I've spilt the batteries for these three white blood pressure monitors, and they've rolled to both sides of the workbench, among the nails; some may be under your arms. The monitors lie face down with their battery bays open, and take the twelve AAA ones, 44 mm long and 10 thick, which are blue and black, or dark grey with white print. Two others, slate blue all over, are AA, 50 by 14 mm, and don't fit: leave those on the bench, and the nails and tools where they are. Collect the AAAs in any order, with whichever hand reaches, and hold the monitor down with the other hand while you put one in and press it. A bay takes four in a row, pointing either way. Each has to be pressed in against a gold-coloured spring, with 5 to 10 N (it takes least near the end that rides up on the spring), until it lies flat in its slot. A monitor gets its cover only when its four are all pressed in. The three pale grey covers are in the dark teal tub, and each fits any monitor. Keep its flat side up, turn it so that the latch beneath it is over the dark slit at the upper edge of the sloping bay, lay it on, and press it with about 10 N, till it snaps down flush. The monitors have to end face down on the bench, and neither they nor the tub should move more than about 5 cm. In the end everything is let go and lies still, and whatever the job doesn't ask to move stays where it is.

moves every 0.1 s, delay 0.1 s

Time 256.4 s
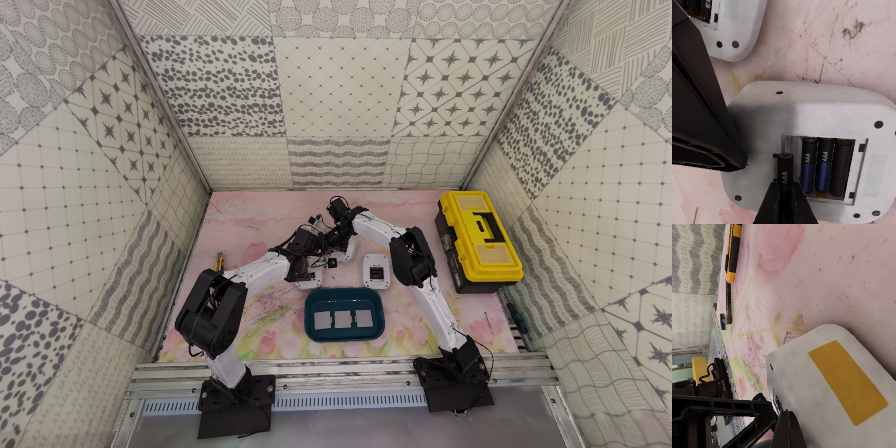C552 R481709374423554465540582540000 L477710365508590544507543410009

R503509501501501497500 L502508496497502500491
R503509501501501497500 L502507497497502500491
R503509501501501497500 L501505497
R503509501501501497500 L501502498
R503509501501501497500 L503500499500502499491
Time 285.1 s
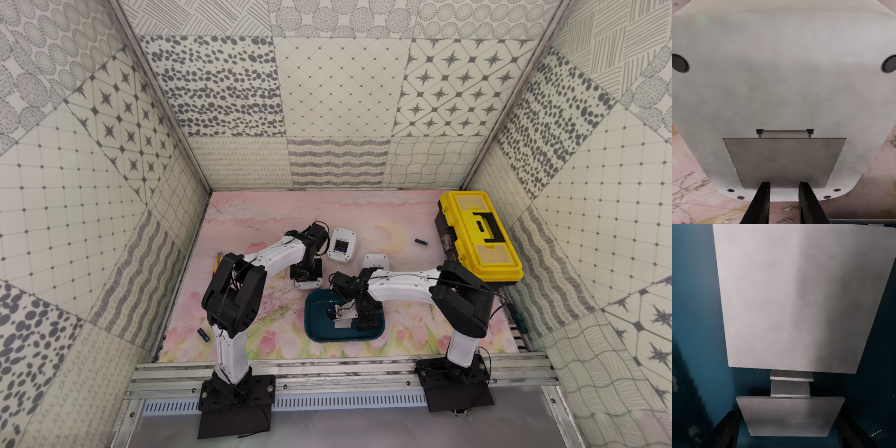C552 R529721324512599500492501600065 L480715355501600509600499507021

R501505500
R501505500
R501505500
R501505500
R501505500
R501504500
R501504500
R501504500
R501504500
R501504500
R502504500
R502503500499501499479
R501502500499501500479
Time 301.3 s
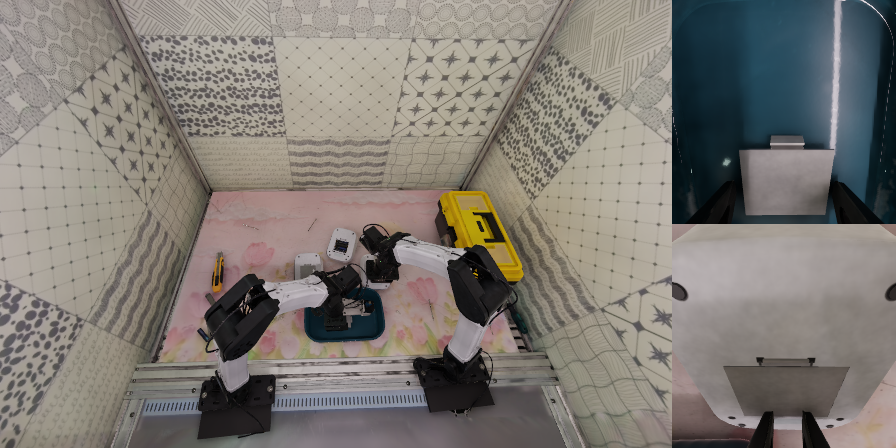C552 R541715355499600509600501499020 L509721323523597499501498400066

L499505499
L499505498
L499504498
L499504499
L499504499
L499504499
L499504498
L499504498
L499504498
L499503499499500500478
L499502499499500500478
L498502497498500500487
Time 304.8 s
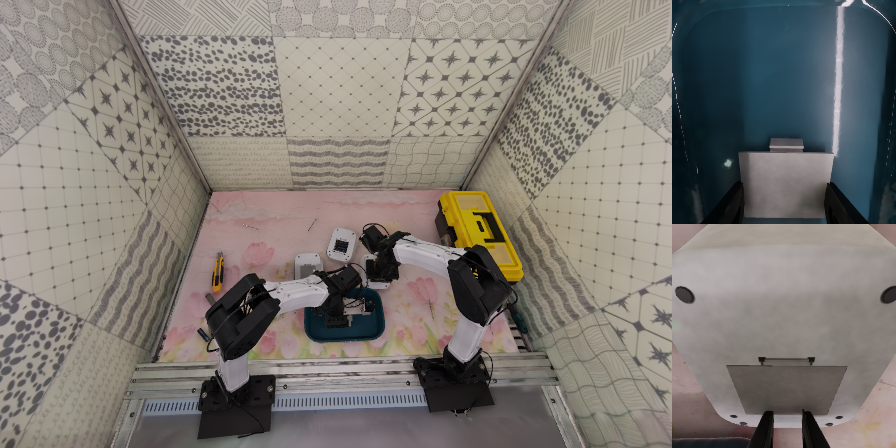C552 R541715355499600509600501499020 L509721324523597498501498400053

R524464489 L506428513501497499490
R537456488 L514409527506494496490
R549453494501500500540 L512406543510480496490
R556455498499499498540 L503413552511466498490
R552468500498497498527 L488437566512449499490
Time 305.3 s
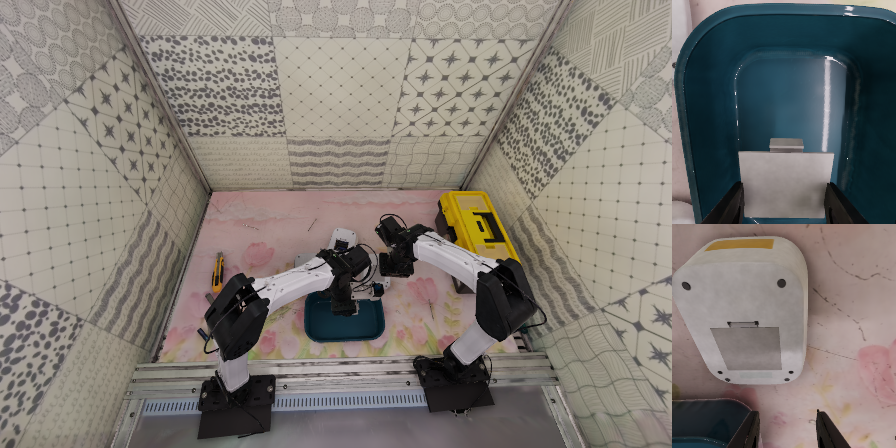C552 R552701354498599511600503496049 L514700329523597498508496400053

R546477503497496498506 L479458578513438498490
R535488501498495499500 L475483586514432495490
R526493500499495500500 L477493592516430491490
R514495498500495500500 L487499596520435486490
R506495497501496501500 L497501599524439483490
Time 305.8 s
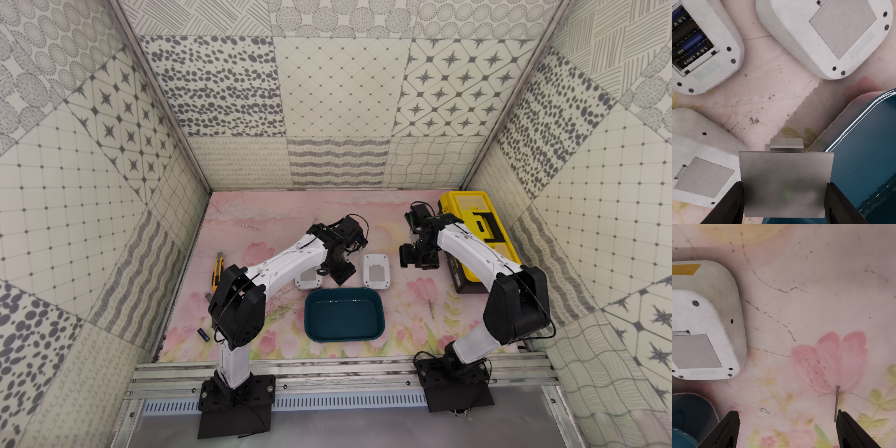C552 R568695357500600509600500495065 L506695353516597519571503429053

R502495497501496501500 L506505592523455485490
R501495497 L512508584521468487490
R501495497 L513502569519481490490
R502495497 L511496558517488492490
R502496497 L509487546516492494490
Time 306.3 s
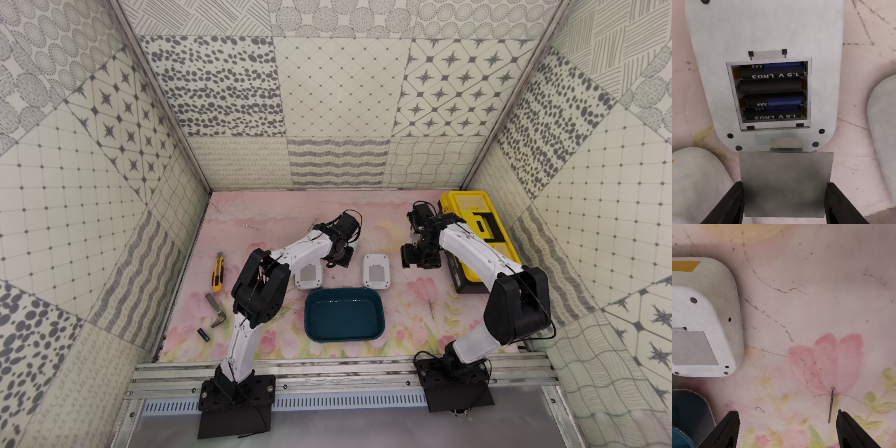C552 R568694357499600509600501499065 L506711375511594533594501466053

R502498497 L508481539516493495490
R501501497 L506478534515494496490
R500503498 L504479531514495497490
R500503498 L502480528512495498490
R500502499 L501480528512495498490
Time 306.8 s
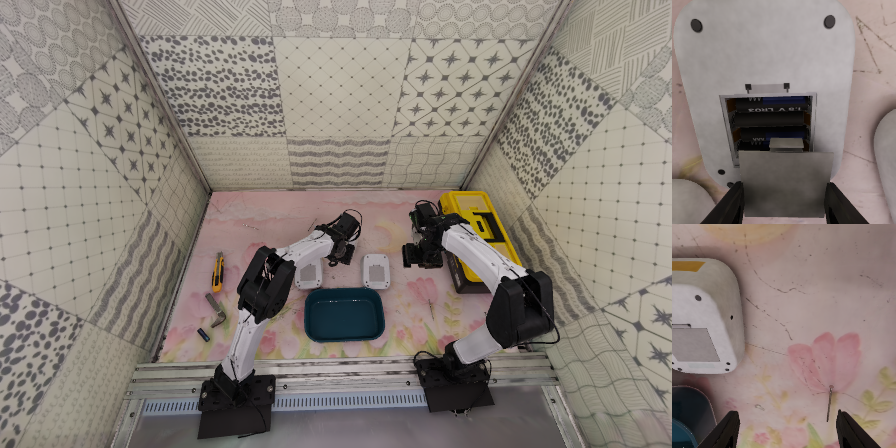C552 R569693357499599510600501499065 L509714379513592536595499467053

L500478527512495498490
L498477526512494499490
L497477525512494499490
L497477525511494499490
L498477522510495499490
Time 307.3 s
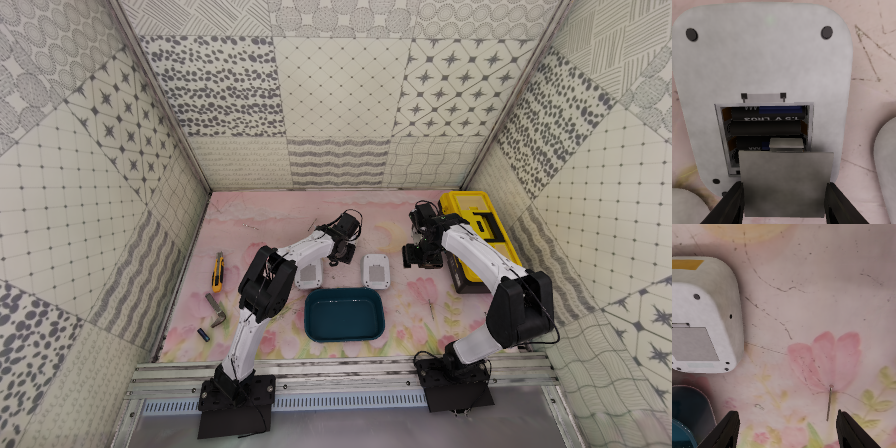C552 R569693357499599510600501499065 L509714381513591539595500468053

L499481517508496499490
L501488508505498499490
L502494501
L502496499
L502496498
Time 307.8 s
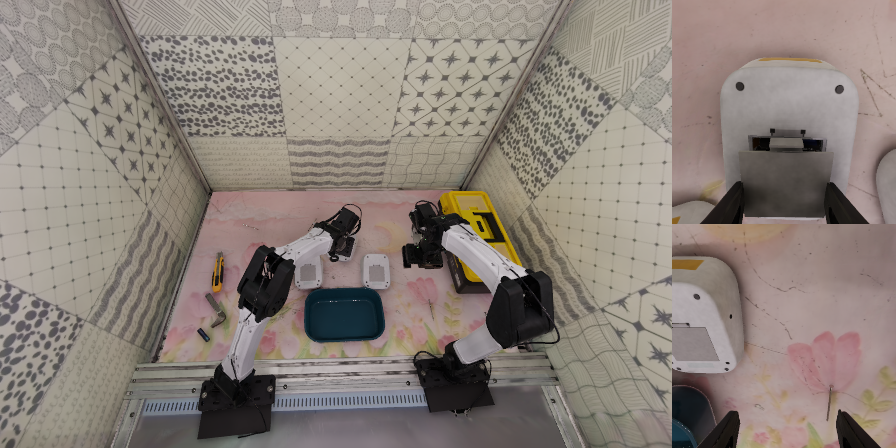C552 R569693357499599510600501499065 L508710387512588546596502473053

L502497498
L502497498
L502497498
L501497498
L501497499
L500497499
L501497499
L501497499
L501498499
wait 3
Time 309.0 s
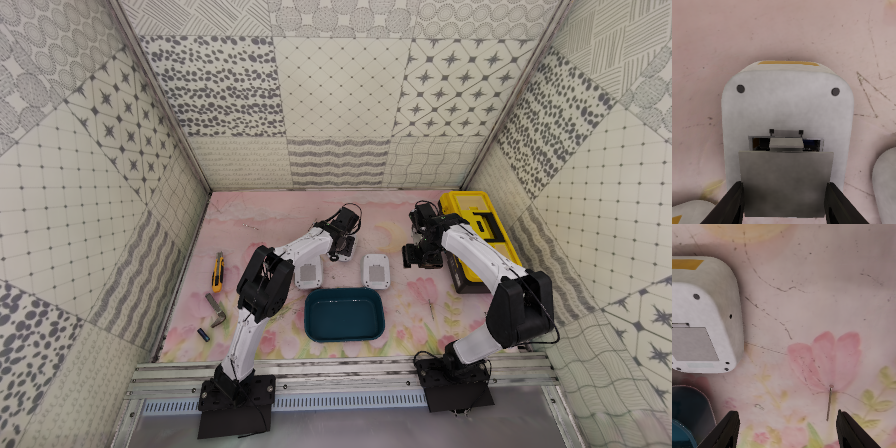C552 R569693357499599510600501499065 L508709387512587547596501473053

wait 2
L499504500
L500507501500501501490
L500508501
L501511502
L501513502
L501513502
L500514501
L500514500
L500514500
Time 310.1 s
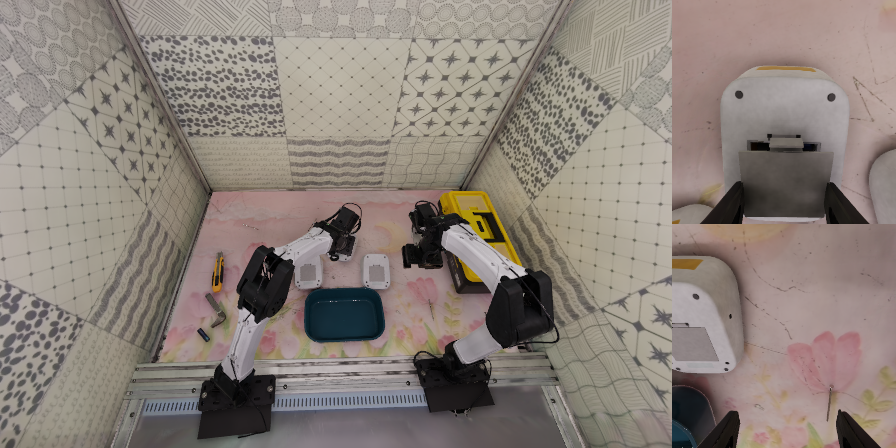C552 R569693357499599510600501499065 L509709388513587548596500472053

L500515499
L499515499
L499515499
L499514499
L499512499
L499508499
L500502499
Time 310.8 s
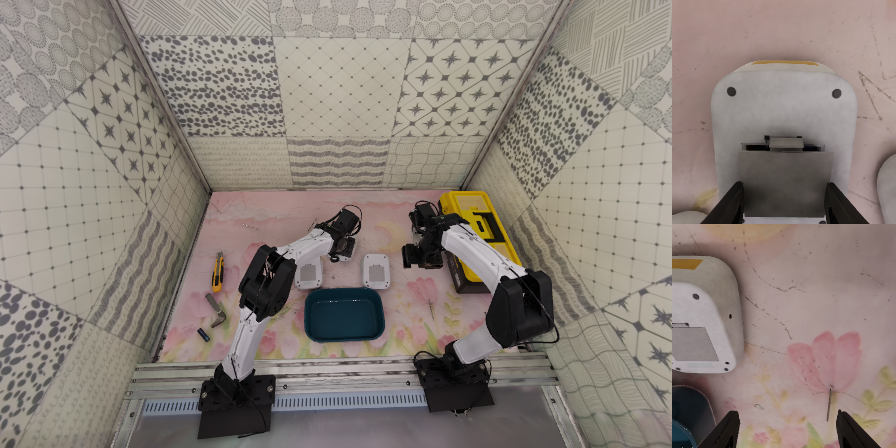C552 R569693357499600510600501499065 L509712388513587547596502472053

hold
hold
L500499500500500500524
L500499500500500500524
L500499500500500500517
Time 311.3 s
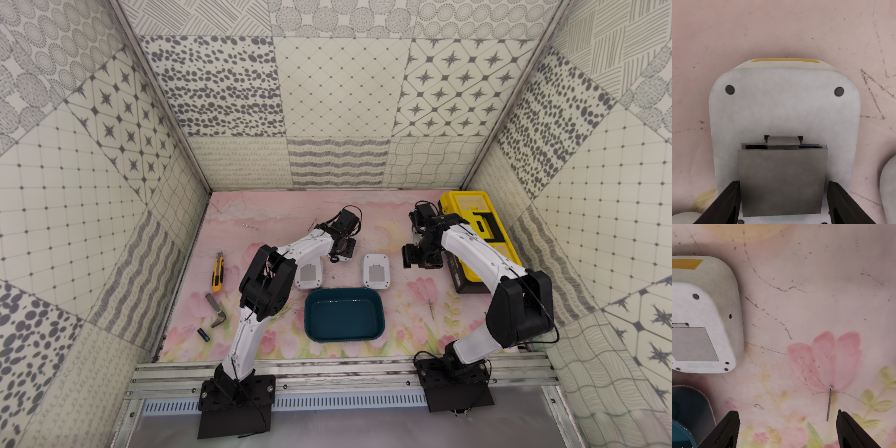C552 R569693357499600510600501499065 L509713387512588547596502471067

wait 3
L501483502503500498500
L501466503506500495500
L502459504507500494500
L502451504508500494500
L505456509504500495500
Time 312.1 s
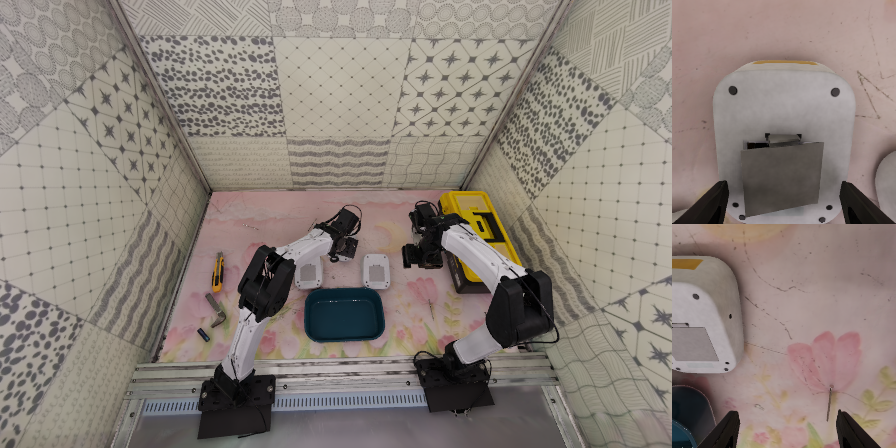C552 R569693357499600510600501499065 L509710387514587548596501471076

L506466512499501498500
L506476514494501500460
L502493512488501503460
L494510502483500506461
L489516494481500507483
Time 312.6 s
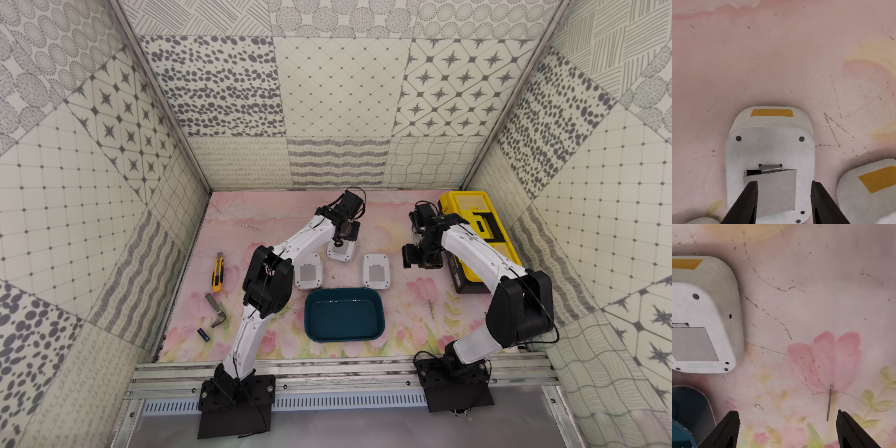C552 R569693357499600510600501499065 L514697395518585549596497471033

L487516488484500506491
L489513487489500505500
L491512489492500504500
L494511493494500503500
L496512496495500502500
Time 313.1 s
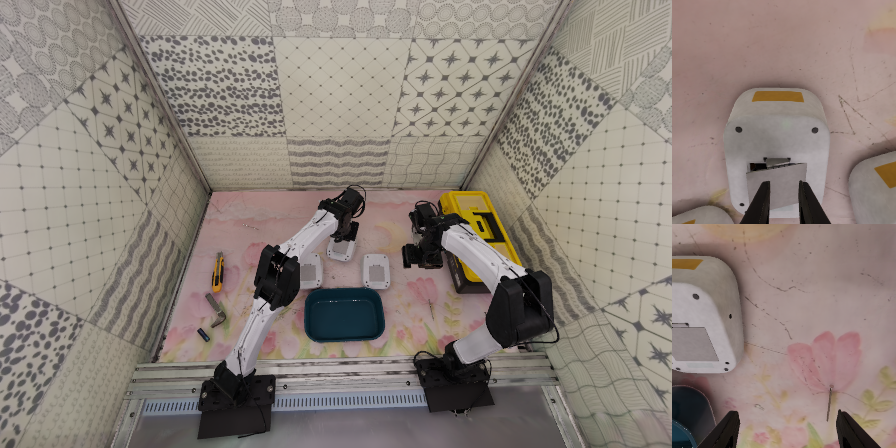C552 R569693357499600510600501499065 L512703393513592536596498471020

L496511498496500502500
L497508499
L497503500
L497500501
L497500501
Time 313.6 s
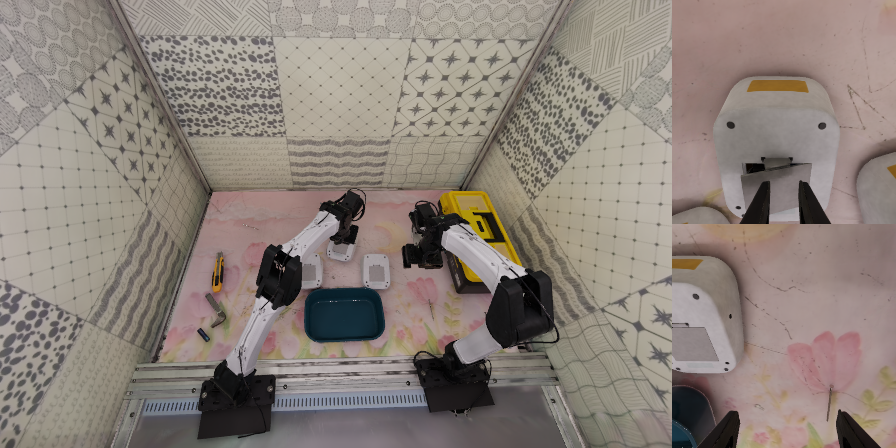C552 R569693357499600510600501499065 L511707392511594533596499470020

L497500501
L497500501
L497500501
L497500501
L498500500
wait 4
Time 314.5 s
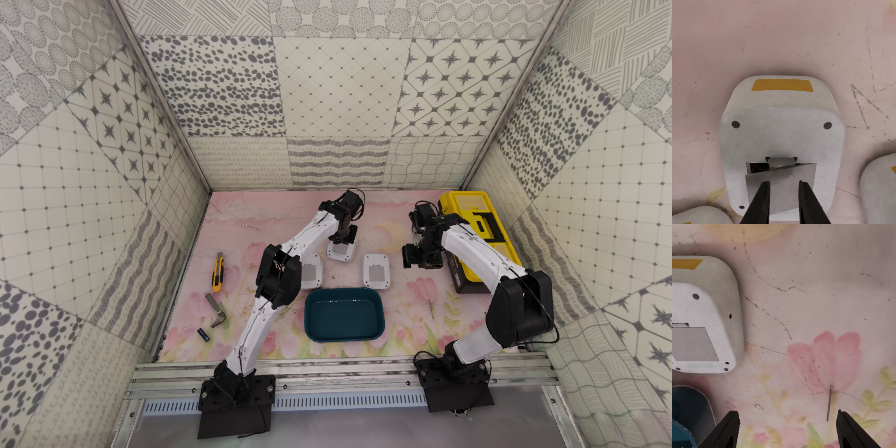C552 R569693357499600510600501499065 L511707392511594532596499471020

hold
L500505500499500501500
L498510499498500502500
L498515498498500503500
L497517497497500503500
L493533491493500506500
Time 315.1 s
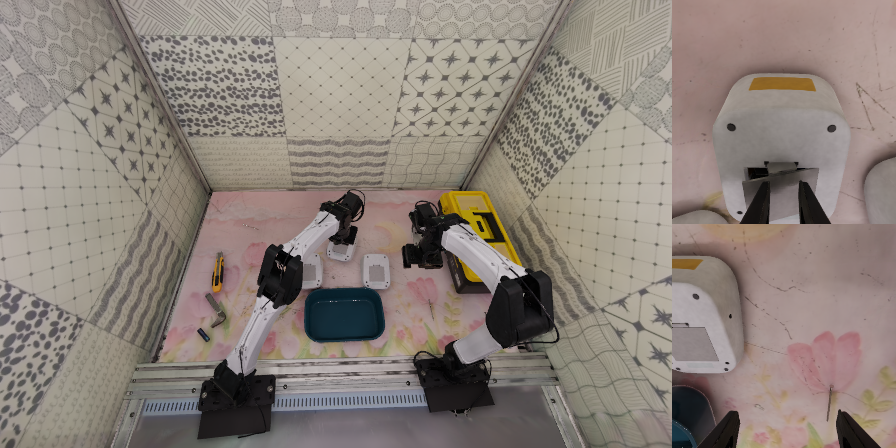C552 R569693357499600510600501499065 L511709392510595531596499471020

L489551484488500509500
L486558480486500510500
L483570476483500512500
L482572473482500513500
L481577471481500514500
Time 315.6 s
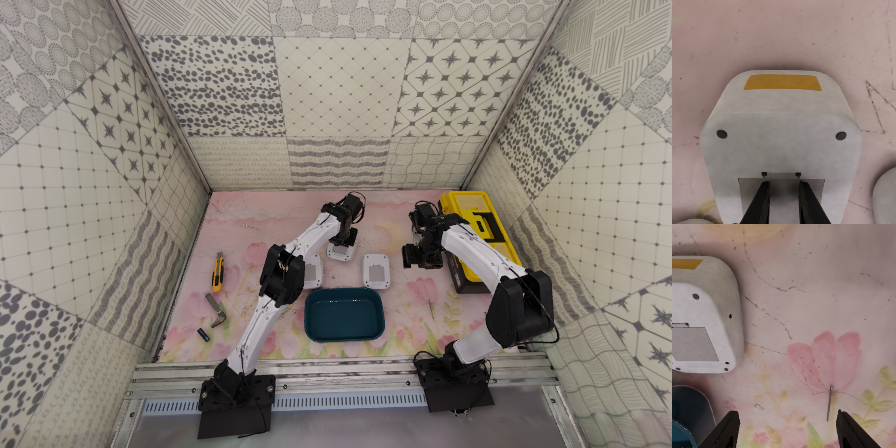C552 R569693357499600510600501499065 L511712392509595529596500471020

L481576471481500513500
L481576471482500513500
L490522486494500505500
L499468501507499496500
L499458501508499495500
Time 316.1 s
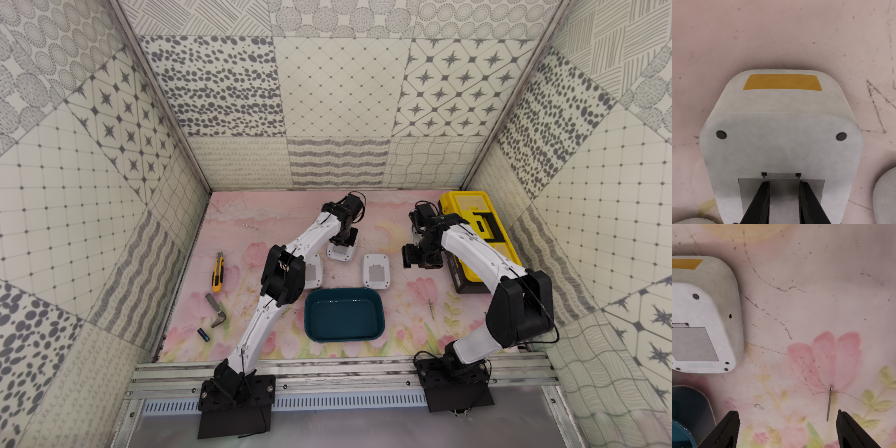C552 R569693357499600510600501499065 L511712392508595529596500471020

L500448502509499494500
L496460487501500497500
L490478470491502500500
L490497470488501502500
L491511476488501503500
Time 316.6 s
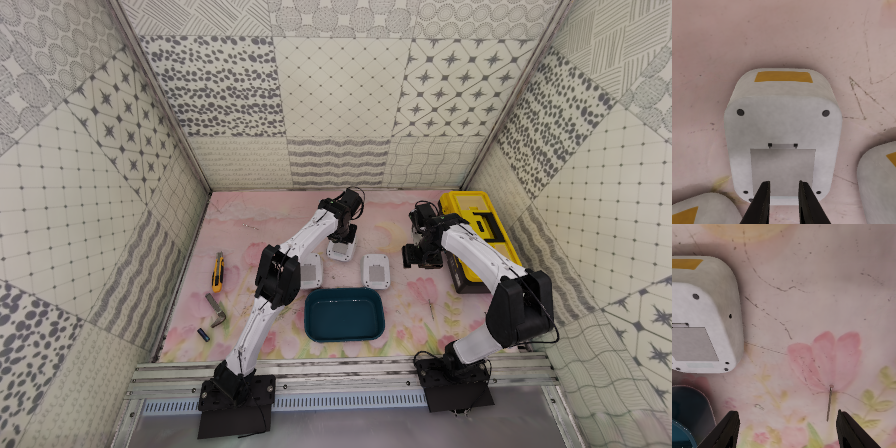C552 R569693357499600510600501499065 L509705390510595529595499470020

L494518484491500504500
L495527488492500504500
L495530491492500504500
L496528491493500504500
L493536489491500506500
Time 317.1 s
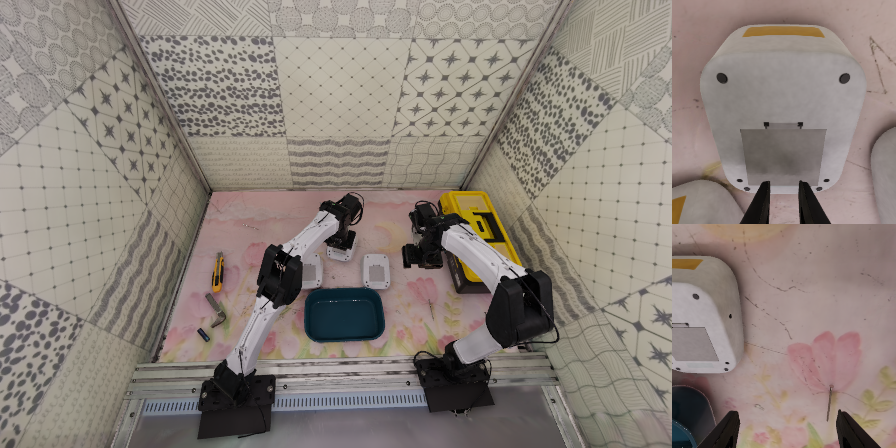C552 R569693357499600510600501499065 L508711385507598519595499470020

L491544488490500508500
L490547486490500508500
L488556484488500509500
L487558482488500509500
L487562481487500510500
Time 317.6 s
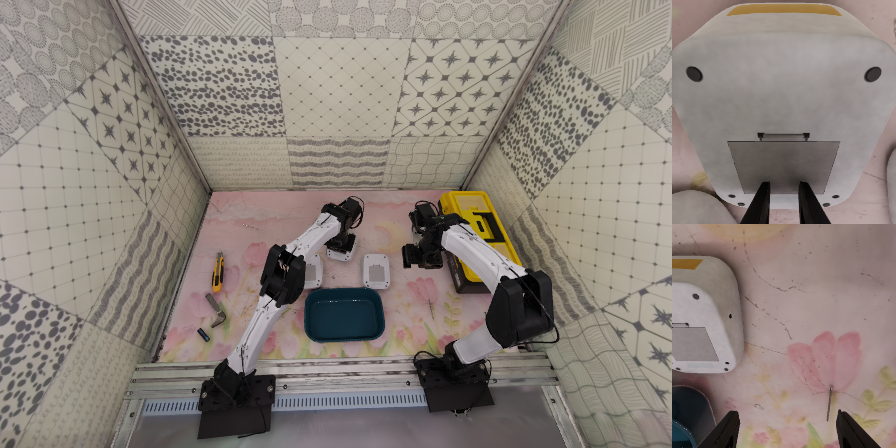C552 R569693357499600510600501499065 L508715385505599516595500470020

L487561481487500510500
L486561481487500510500
L492530488493500505500
L498499494499500500500
L498501494
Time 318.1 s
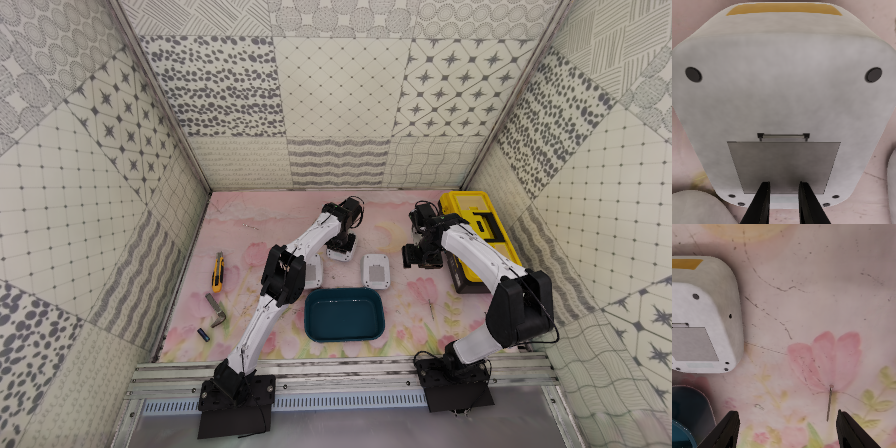C552 R569693357499600510600501499065 L508715385505599516595500470020

L497502494
L497503494
L497503494
L497503494
L497503494
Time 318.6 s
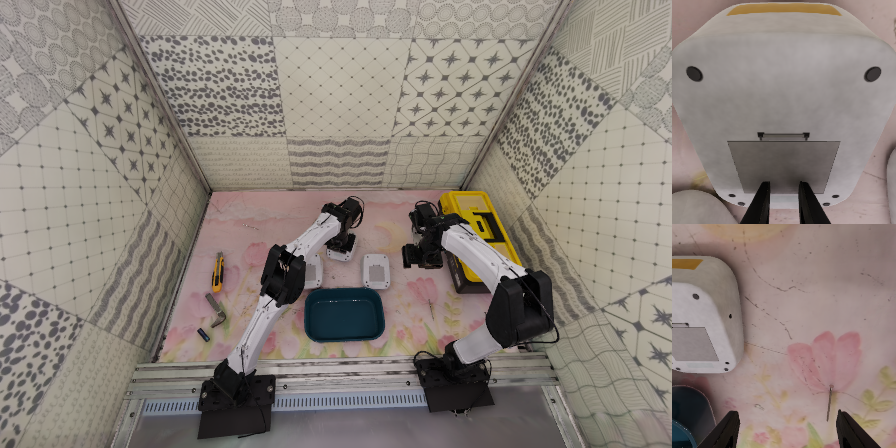C552 R569693357499600510600501499065 L508715385505599516595500470020

L497502495
L497502495
L498502496
L497502496
L498502496
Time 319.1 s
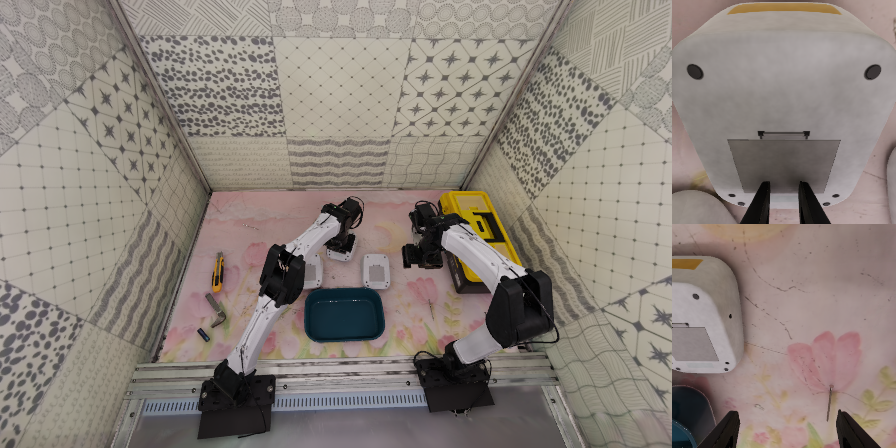C552 R569693357499600510600501499065 L508715385505598517595500470020

L498502496
L498502497
L498502497
L499502497
L499501498
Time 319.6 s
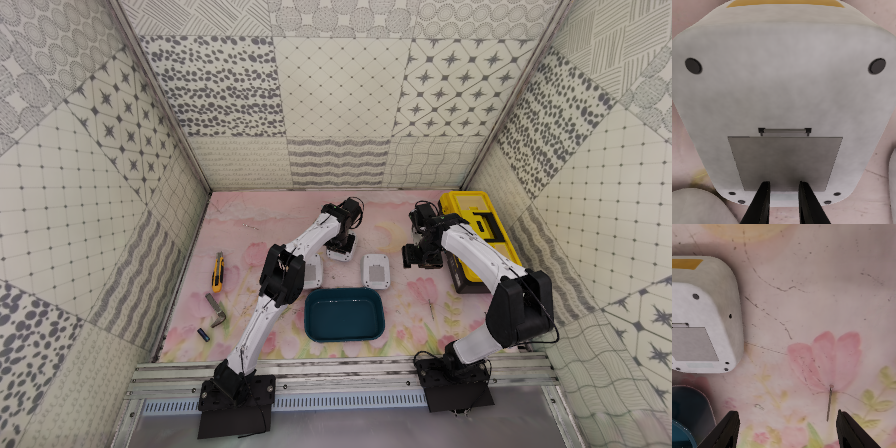C552 R569693357499600510600501499065 L507715384505599516595500470020

hold
hold
hold
hold
hold
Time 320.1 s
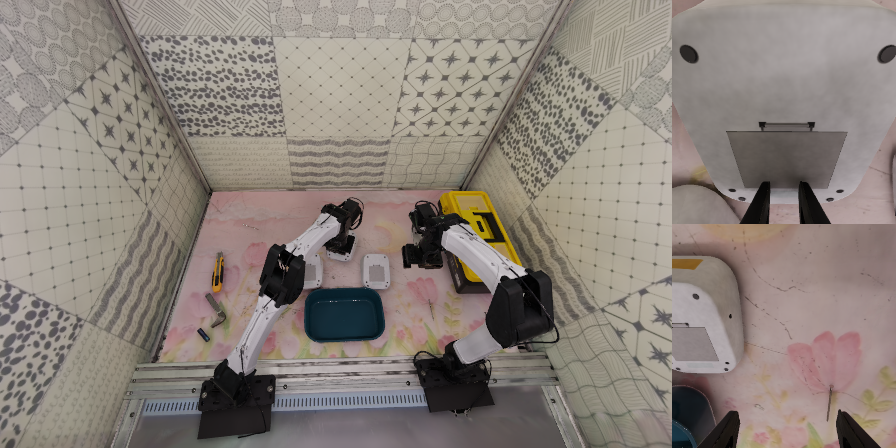C552 R569693357499600510600501499065 L507715383504599514595500470020

L501500502
L501500502
L501499502
L501499502
L502488503503500498500
L503477505505500496500
L503461506508500494500
L505446508511500493500
L493436504511500492540
L482431499511500493540
L461440488509500494529
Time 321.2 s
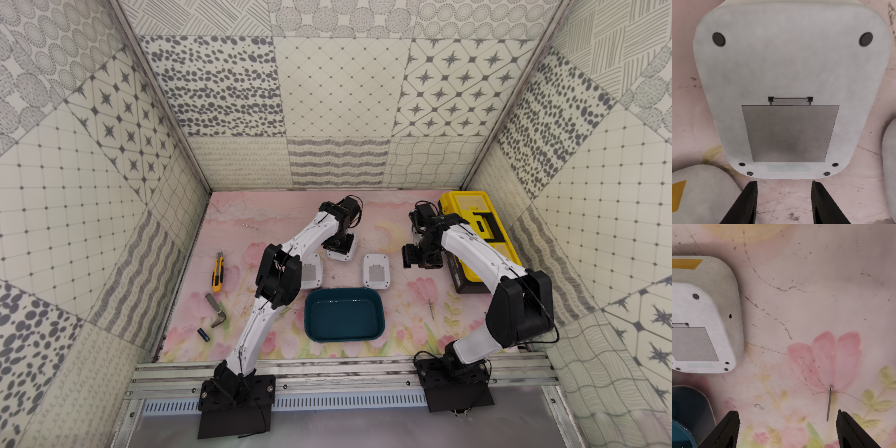C552 R569693357499600510600501499065 L505709381505599515595500469048

L446450484509499494507
L438460480507496496500
L440463483507494496500
L445466484505488498500
L445469480502482500500
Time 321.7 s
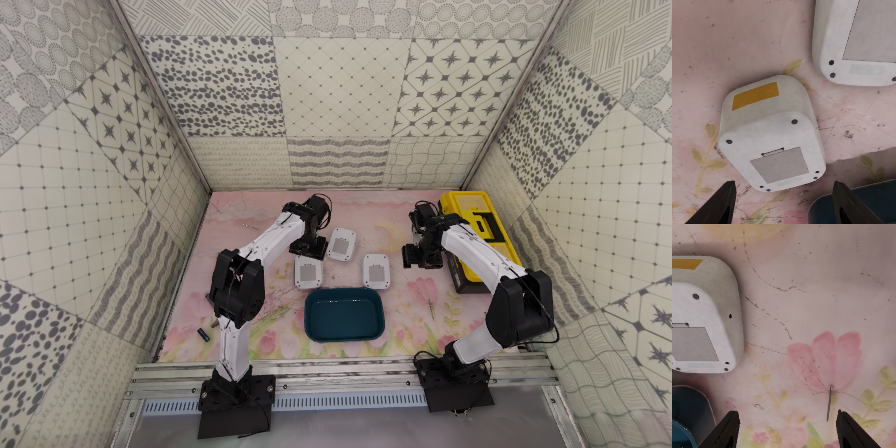C552 R569693357499600510600501499065 L480697368504599513597500476066

L449474479502485500500
L451478477503490500500
L460482482505496499500
L468484488506499499500
L483486499507501499500
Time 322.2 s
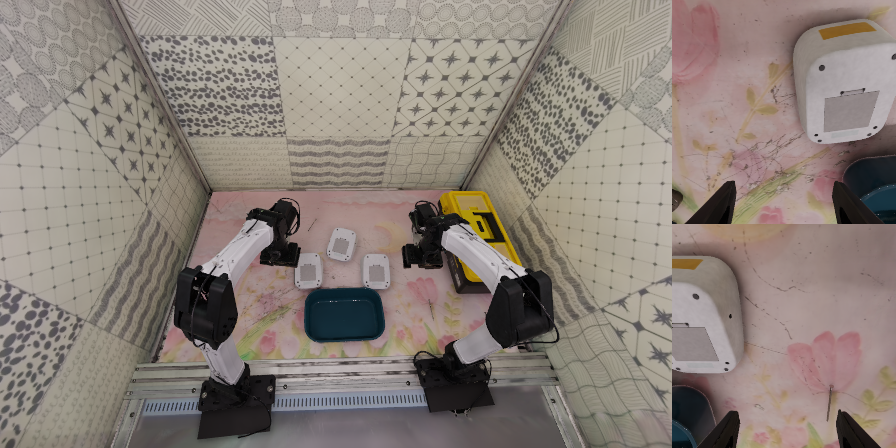C552 R569693357499600510600501499065 L460693356500600509600500492066

L494487505507502499500
L500487509508502498500
L501487510508501498500
L501487510508501498500
L501486511508501498500
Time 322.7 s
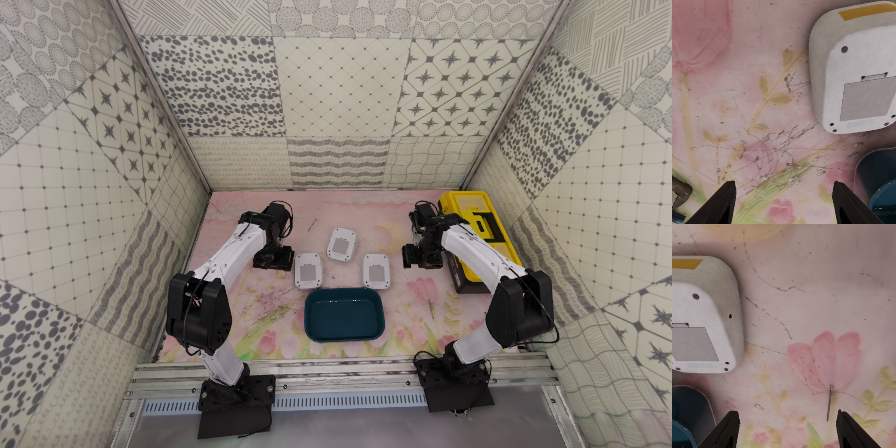C552 R569693357499600510600501499065 L457693354500600509600501491066

L501487510507500498500
L500490508505500499500
L500494506504500499500
L501496505
L501496503
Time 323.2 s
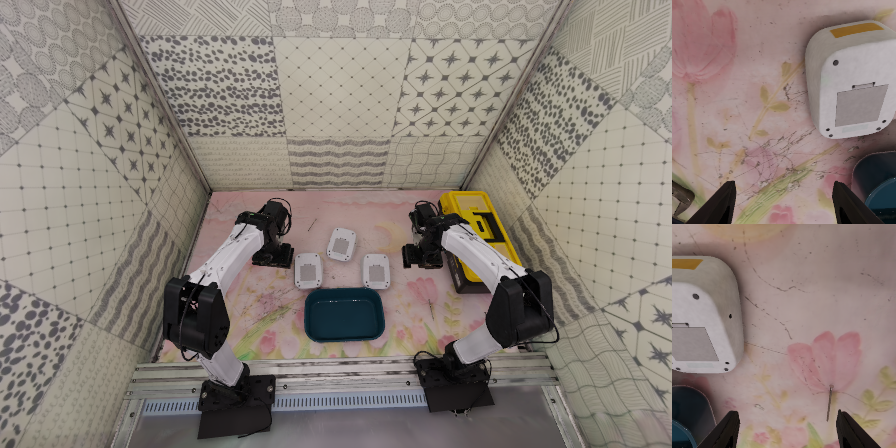C552 R569693357499600510600501499065 L457690356502599514599500490066

L500498502
hold
hold
hold
hold
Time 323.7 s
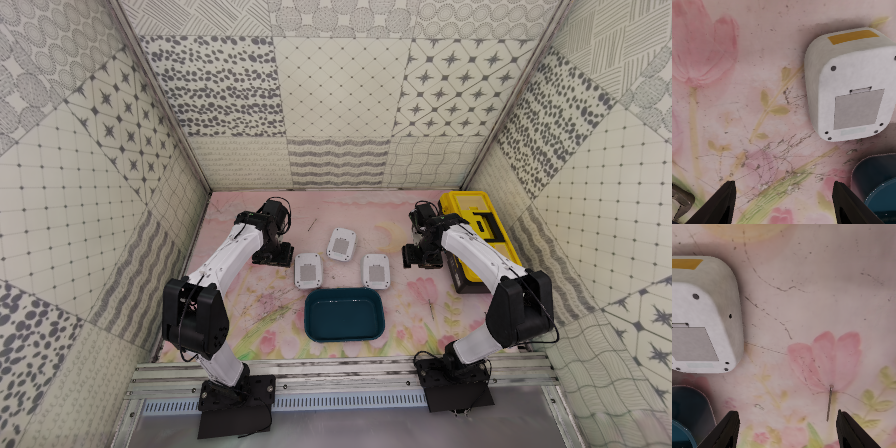C552 R569693357499600510600501499065 L457690357502599516599500490066

hold
hold
hold
hold
hold
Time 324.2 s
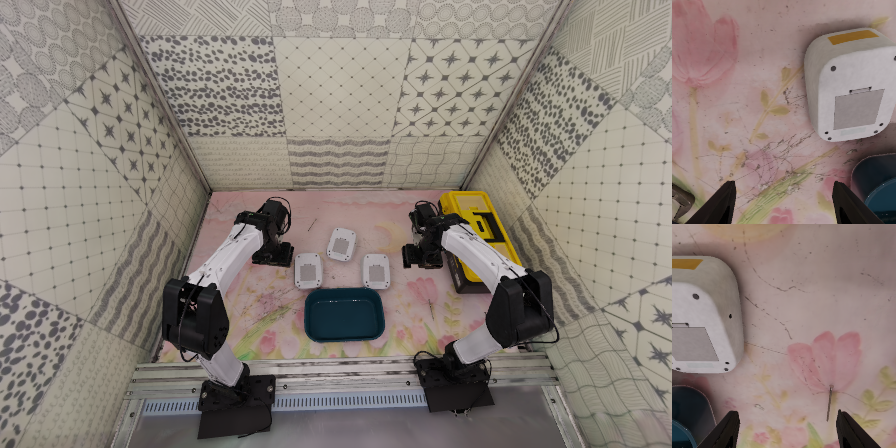C552 R569693357499600510600501499065 L457690357502599516599500490066

hold
hold
hold
hold
hold
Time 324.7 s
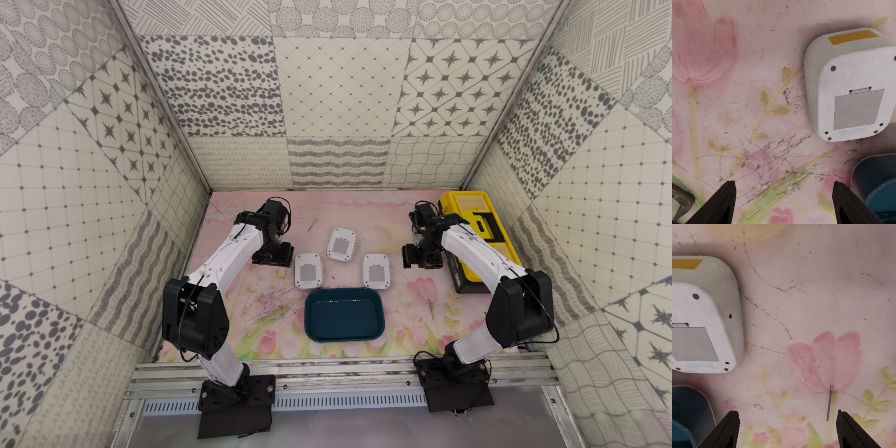C552 R569693357499600510600501499065 L457690357502599516599500490066

done
